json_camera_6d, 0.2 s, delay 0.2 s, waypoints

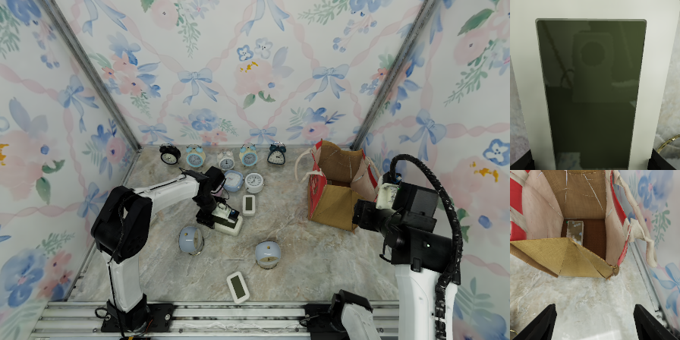R 325 114 582, 18 -6 98, 97 19 -16, 72. L -155 196 830, 15 67 73, -35 73 -59, 69. Camera 796, 0 -63 -78
{"right": {"position": [0.325, 0.114, 0.582], "rotation": [0.178, -0.979, -0.097, 0.968, 0.192, -0.161], "gripper": 0.072}, "left": {"position": [-0.155, 0.196, 0.830], "rotation": [0.926, 0.162, -0.340, -0.345, 0.727, -0.593], "gripper": 0.069}}

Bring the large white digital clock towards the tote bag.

{"right": {"position": [0.325, 0.114, 0.582], "rotation": [0.179, -0.980, -0.093, 0.969, 0.192, -0.157], "gripper": 0.072}, "left": {"position": [-0.151, 0.199, 0.832], "rotation": [0.927, 0.162, -0.338, -0.342, 0.731, -0.590], "gripper": 0.050}}
